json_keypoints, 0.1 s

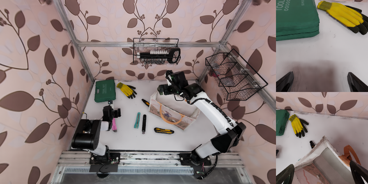R 385 -104 294, 67 28 -68, 28 -95 -12, 93. L 363 291 41, 83 -3 -55, -1 -100 4, 93. Camera -127 76 891, 62 1 -78, 1 -100 -1
{"right": {"points": [304.4, -137.7, 376.1, 369.2, -49.7, 300.9, 401.2, -157.7, 287.6]}, "left": {"points": [263.2, 294.0, 107.7, 362.8, 234.3, 43.4, 363.4, 347.6, 39.1]}}

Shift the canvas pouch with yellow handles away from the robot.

{"right": {"points": [305.2, -146.4, 377.9, 366.1, -56.4, 301.8, 402.3, -163.1, 289.0]}}
